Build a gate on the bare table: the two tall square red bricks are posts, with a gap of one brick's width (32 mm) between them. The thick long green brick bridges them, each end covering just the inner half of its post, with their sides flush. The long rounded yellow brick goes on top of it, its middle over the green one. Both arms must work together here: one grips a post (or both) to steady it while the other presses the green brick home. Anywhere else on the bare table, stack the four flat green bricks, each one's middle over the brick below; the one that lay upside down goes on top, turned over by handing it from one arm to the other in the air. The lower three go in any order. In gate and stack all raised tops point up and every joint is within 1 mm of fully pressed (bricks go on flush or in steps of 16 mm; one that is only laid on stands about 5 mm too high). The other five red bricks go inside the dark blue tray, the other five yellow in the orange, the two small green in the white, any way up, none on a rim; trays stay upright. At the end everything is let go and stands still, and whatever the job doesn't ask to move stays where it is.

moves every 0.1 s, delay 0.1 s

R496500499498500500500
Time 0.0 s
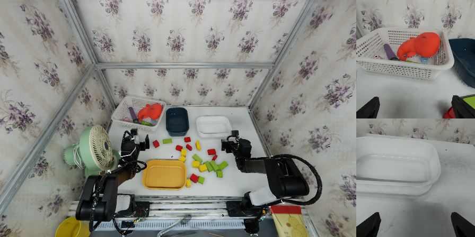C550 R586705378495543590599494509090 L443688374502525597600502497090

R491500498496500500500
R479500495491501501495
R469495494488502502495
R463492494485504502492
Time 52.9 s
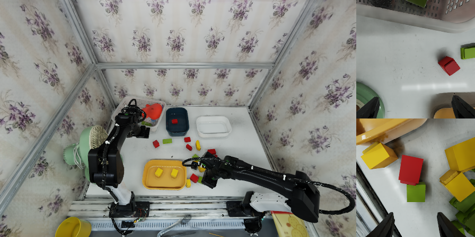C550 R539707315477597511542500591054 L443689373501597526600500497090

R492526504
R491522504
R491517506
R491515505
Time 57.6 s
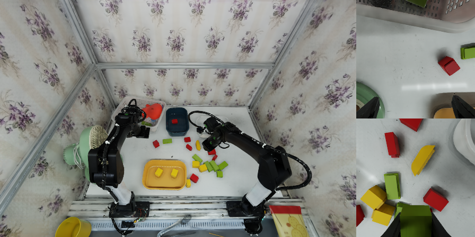C550 R546698363485597518578500562031 L443689373501597526600500497090

R508496534500510499490
R509496535500511499490
R510496543501513500490
R510497533501511500490
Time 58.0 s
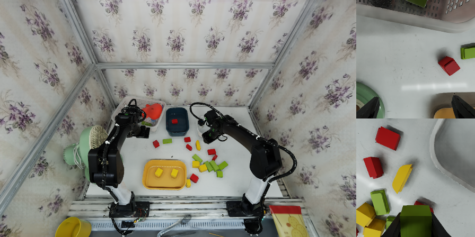C550 R548698375487597520584500554031 L443689373501597526600500497090

R510498533500511500490
R509498535500511500490
R509499543501513500490
R510500533500511499490
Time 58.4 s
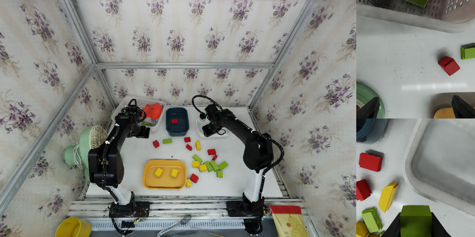C550 R550698388489597523590500544031 L443689373501597526600500497090

R511501528500511499490
R509499524499510500490
R508499525500509500490
R509500522500508500490
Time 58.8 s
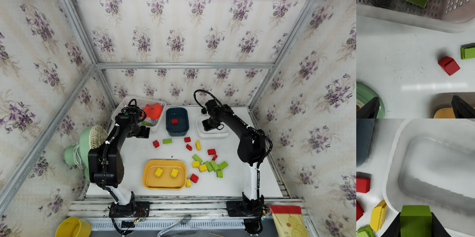C550 R552699398490597524593500535031 L443689373501597526600500497090

R508501516499507499490
R507500513499506499490
R505498508499504499490
R506499506499504499490
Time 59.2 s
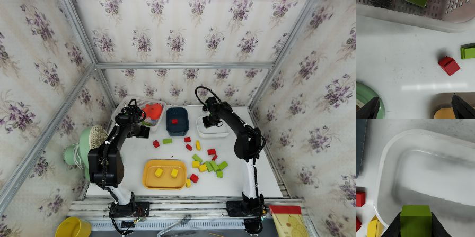C550 R553700403492597525595500531031 L443689373501597526600500497090

R506499506500504499490
R506499509500504499490
R506500510500504499490
R506500511500504500490
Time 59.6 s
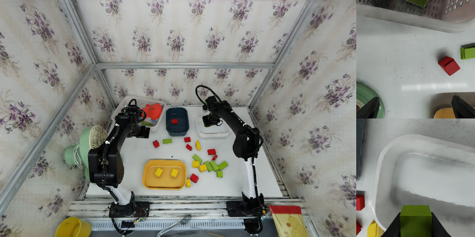C550 R553700405492597525596500528031 L443689373501597526600500497090

R506500506500503499490
R506499503
R505498501
R504498502
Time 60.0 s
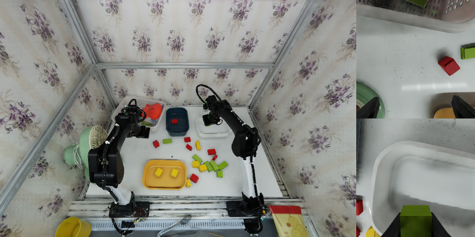C550 R554700406493597525596500527031 L443689373501597526600500497090

R504498502
R504498502
R503498502
R502499501
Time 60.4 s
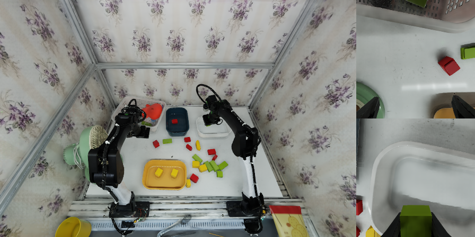C550 R554700406493597525596500526031 L443689373501597526600500497090

hold
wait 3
R500507500
R500513500
R500526500
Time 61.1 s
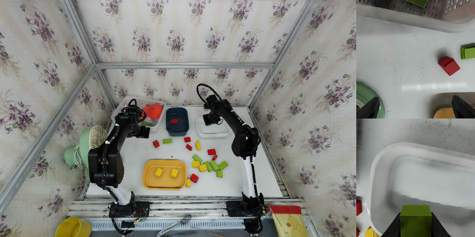C550 R555701406494597525597499526031 L443689373501597526600500497090

R500533501
R499530503
R498516507504501501490
R498512508504501501490
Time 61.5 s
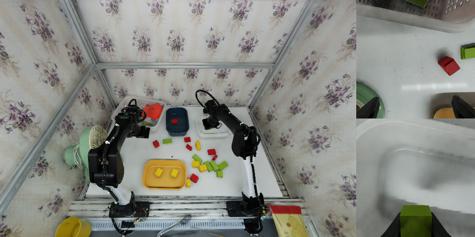C550 R555711405495597522597499526031 L443689373501597526600500497090

R498512507504500501490
R499516503
R500517501
R499513502
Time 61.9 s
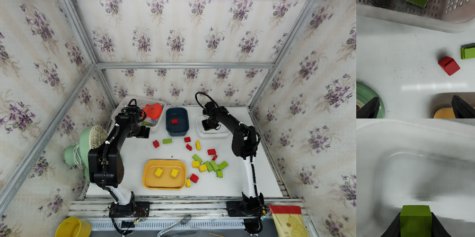C550 R555715405495597523597499525031 L443689373501597526600500497090

R499511504
R499510503
R500512501
R500513500
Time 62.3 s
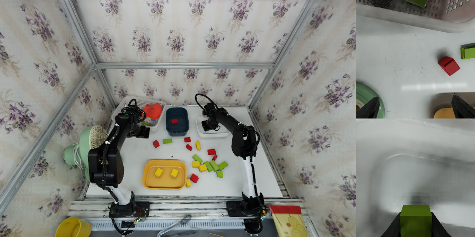C550 R555717407494597525597499525031 L443689373501597526600500497090

R500512499
R500509500
R500506499
R500505499
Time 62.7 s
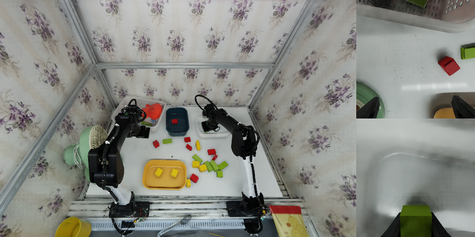C550 R555718407494597525597499525031 L443689373501597526600500497090

R500505499
R500505499
R500503499
hold
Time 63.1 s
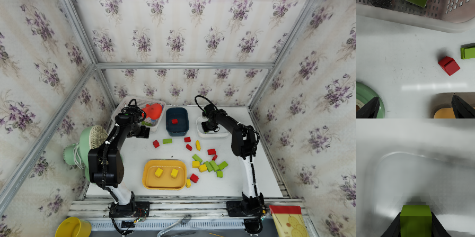C550 R555719406494597525597499525031 L443689373501597526600500497090

hold
hold
hold
R500500500500500500514
R500500500500500500513
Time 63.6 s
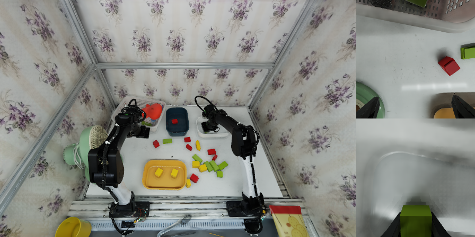C550 R555720406494597525597499525031 L443689373501597526600500497090

R500500500500500500511
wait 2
R500498500
R500495500
R500492500
R500481499
R500471498
